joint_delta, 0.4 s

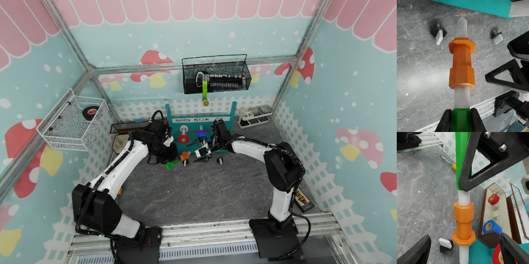R joints 30 109 74 -10 -61 -80, 324 44 177, -12 93 -35, 75 32 58, 79. L joints -22 89 80 -65 24 -27, 283 120 197, 9 -47 -88, 2 -88 47, 21. Camera -96 34 852, 64 -3 -77, -7 -100 -1

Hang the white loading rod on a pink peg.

R503502506488496500501 L501500497496499500479
